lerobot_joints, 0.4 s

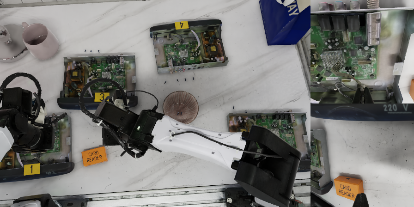R joints 63 110 78 -29 -4 63, 206 115 80, 15 45 -88, 5 -89 -45, 0. L joints 3 76 43 -57 0 2, 193 316 58, -1 0 -100, 2 -100 0, 4. Camera 39 -1 833, 32 -2 -95, -7 -100 0
{"right_j1.pos": 62.6, "right_j2.pos": 110.5, "right_j3.pos": 77.9, "right_j4.pos": -28.9, "right_j5.pos": -4.3, "right_j6.pos": 62.6, "right_grip.pos": 0, "left_j1.pos": 3.0, "left_j2.pos": 76.1, "left_j3.pos": 42.9, "left_j4.pos": -56.8, "left_j5.pos": -0.4, "left_j6.pos": 2.1, "left_grip.pos": 4}

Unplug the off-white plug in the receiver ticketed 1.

{"right_j1.pos": 53.5, "right_j2.pos": 91.4, "right_j3.pos": 62.2, "right_j4.pos": -39.6, "right_j5.pos": -5.4, "right_j6.pos": 54.4, "right_grip.pos": 0, "left_j1.pos": 2.2, "left_j2.pos": 78.3, "left_j3.pos": 38.2, "left_j4.pos": -50.0, "left_j5.pos": -0.4, "left_j6.pos": -1.2, "left_grip.pos": 0}
